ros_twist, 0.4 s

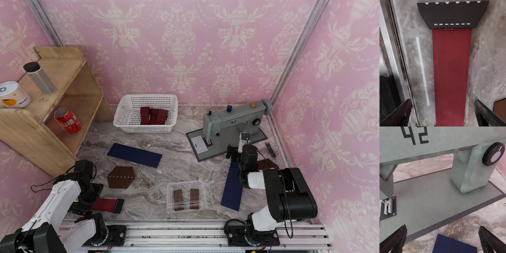R 376 -301 93, 91 -4 -42, -5 -100 0, 95. L 114 368 49, -2 19 -98, 99 -10 -4, 82. Camera -128 -55 867, 63 0 -77, 0 -100 0

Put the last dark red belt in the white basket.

right_twist: {linear: {x: 0.000, y: 0.000, z: 0.000}, angular: {x: 0.00, y: 0.00, z: 0.00}}
right_gripper: {position: 0.095}
left_twist: {linear: {x: 0.001, y: -0.002, z: -0.052}, angular: {x: 0.01, y: 0.00, z: 0.00}}
left_gripper: {position: 0.082}
